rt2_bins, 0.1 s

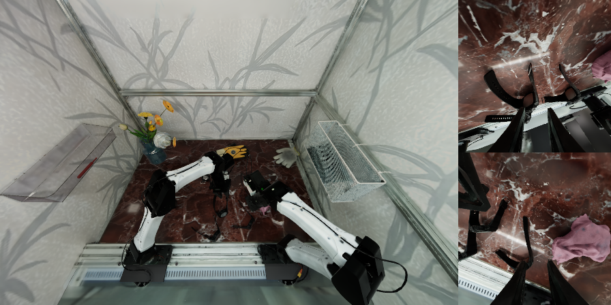R 198 -173 128, 25 14 -96, 43 -90 -2, 31. L 246 -33 88, -35 -22 -91, -12 -95 28, 32. Camera -53 -58 800, 64 0 -77, 0 -100 0

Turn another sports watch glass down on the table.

0 128 127 127 128 129 128 168 128 125 128 130 131 131 169
